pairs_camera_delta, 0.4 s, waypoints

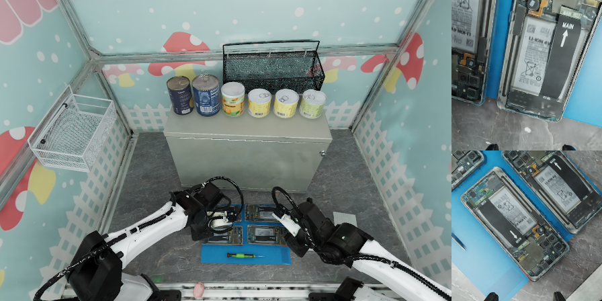R 205 272 771, -28 25 93, 71 -60 37, 36. L -74 274 833, 9 51 86, 18 84 -52, 39. Camera 908, -3 -62 -78

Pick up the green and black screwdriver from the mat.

R: position x=-52 y=+23 z=+4 rotation rx=-3.9 ry=-6.8 rz=-16.8 grip=-1 | L: position x=-3 y=-16 z=-24 rotation rx=+4.6 ry=+2.1 rz=-21.2 grip=+1
